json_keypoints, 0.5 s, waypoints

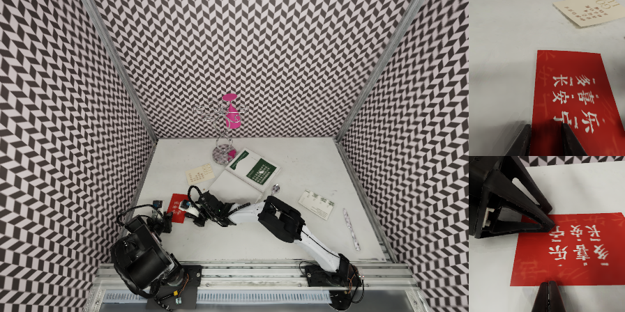R 239 294 13, 10 86 -50, 99 -11 1, 0. L 244 387 14, 82 -11 -56, -9 -99 6, 30. Camera -108 61 881, 63 1 -78, 0 -100 -1
{"right": {"points": [227.3, 190.7, 72.0, 229.4, 295.4, 12.5, 249.3, 293.2, 12.6]}, "left": {"points": [145.3, 400.9, 81.4, 241.4, 362.6, 15.6, 246.0, 412.4, 12.5]}}

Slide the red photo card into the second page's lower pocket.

{"right": {"points": [226.3, 188.7, 65.1, 227.5, 291.8, 2.9, 247.3, 289.6, 2.7]}, "left": {"points": [141.1, 396.3, 77.2, 235.0, 353.4, 10.8, 240.2, 403.8, 5.2]}}
